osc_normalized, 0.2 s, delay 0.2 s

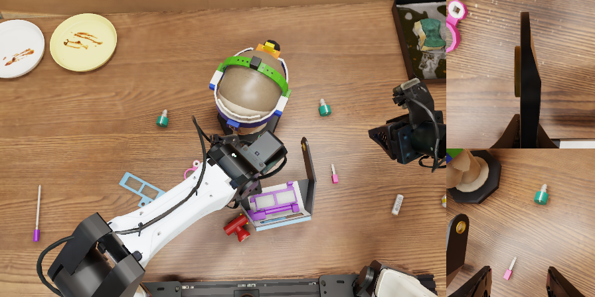R 298 -266 205, 49 39 -78, 43 -89 -17, 40. L 229 29 89, 19 4 -98, 18 -98 -1, 5. Camera 36 34 888, 33 1 -94, -3 -100 -3

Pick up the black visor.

[-0.050, 0.154, -0.043, -0.072, 0.216, -0.031, 0.43, -0.002, -0.002, 0.000, 0.000, 0.000, 0.000, 1.00]
